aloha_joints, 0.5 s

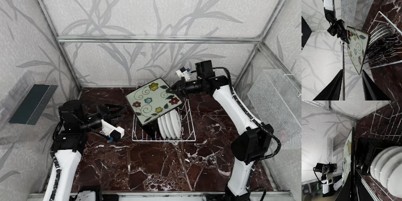R joints 18 111 115 -48 -54 38, 414 -30 316, 15 90 -41, 15 -43 -89, 7. L joints 3 55 56 -22 57 103, 274 178 340, 55 -81 -20, -17 12 -98, 44. Camera -117 65 882, 64 -1 -77, 0 -100 1
[0.056, 0.964, 0.982, -0.382, 1.003, 1.803, 0.46, 0.308, 1.944, 2.001, -0.845, -0.939, 0.666, 0.08]

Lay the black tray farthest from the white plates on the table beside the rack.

[0.052, 1.000, 0.978, -0.466, 1.036, 1.841, 0.45, 0.301, 1.974, 2.025, -0.959, -1.055, 0.675, 0.00]
